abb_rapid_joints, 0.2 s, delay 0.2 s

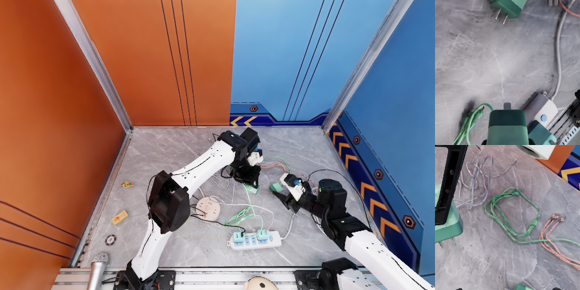R joints 11 53 23 2 -24 -29, 283 -178 151, 71 56 -42, 69 -68 26, 60. L joints -43 127 122 -73 27 -12, 294 -75 146, -17 -45 -88, -51 -72 47, 25. Camera -56 58 793, 65 0 -76, 0 -100 0
T_ROB_R: MoveAbsJ [11.3,53.0,22.5,2.0,-24.4,-28.8], vmax, fine, tool0;
T_ROB_R: g_MoveTo 59.6;
T_ROB_L: MoveAbsJ [-43.0,127.1,122.0,-73.1,27.3,-12.4], vmax, fine, tool0;
T_ROB_L: g_MoveTo 25.3;

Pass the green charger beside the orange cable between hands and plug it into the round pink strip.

T_ROB_R: MoveAbsJ [24.3,57.4,27.5,-3.6,11.0,2.8], vmax, fine, tool0;
T_ROB_R: g_MoveTo 60.2;
T_ROB_L: MoveAbsJ [-44.7,130.6,125.1,-92.9,9.7,-17.3], vmax, fine, tool0;
T_ROB_L: g_MoveTo 0.0;
